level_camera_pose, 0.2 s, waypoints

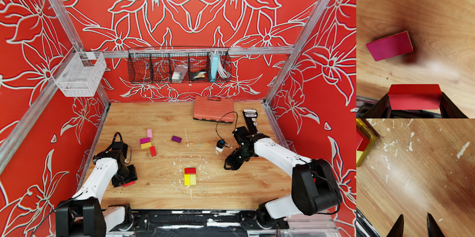R 232 800 340, -35 94 -3, 66 26 70, 33. L -260 807 268, 1 100 -2, 94 0 35, 60. Camera 869, -2 78 63, 100 2 0
R558700335465594497566526570033 L435702317501600498594500535060

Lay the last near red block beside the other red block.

R558701337466594498547519586032 L445699317501600499594500534045
